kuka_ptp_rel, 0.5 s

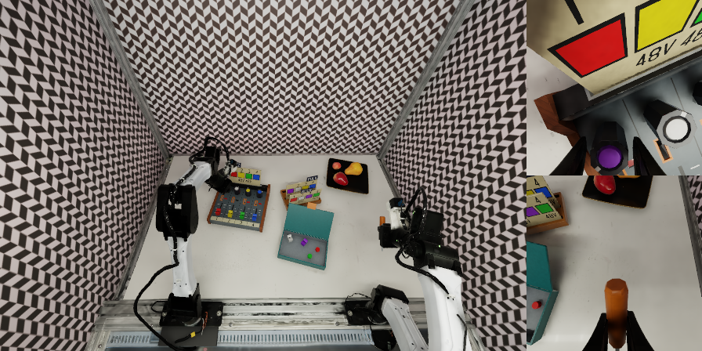R joints -17 39 43 -53 -12 -14, 214 -334 185, 65 0 -76, 0 -100 0, 15. L joints -4 122 97 -47 10 29, 478 238 64, 28 -20 -94, -58 -81 0, 41. Camera -123 71 879, 64 0 -77, -1 -100 0

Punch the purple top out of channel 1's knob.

R: GRIP(0.0)
L: PTP_REL {A1 0.03, A2 -1.15, A3 2.47, A4 -2.52, A5 0.22, A6 -0.44}
L: GRIP(0.0)
